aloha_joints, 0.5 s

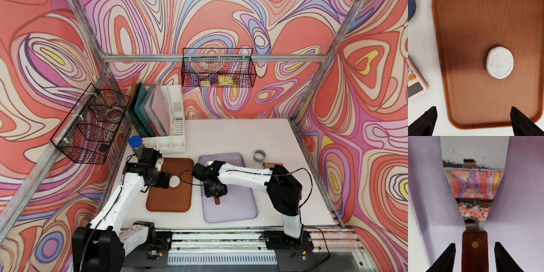R joints 61 115 84 -61 6 54, 196 6 45, 9 -6 -99, 11 -99 7, 47. L joints -7 65 48 -57 -1 1, 228 277 110, 29 -3 -96, -12 -99 0, 84. Camera -128 59 870, 64 0 -77, 0 -100 -1
[-0.118, 1.126, 0.845, -0.992, -0.009, 0.019, 0.91, 1.069, 2.007, 1.462, -1.069, 0.103, 0.941, 0.51]

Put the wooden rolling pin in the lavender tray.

[-0.118, 1.126, 0.845, -0.992, -0.009, 0.019, 0.92, 0.989, 1.855, 1.617, -1.311, 0.015, 0.861, 0.53]
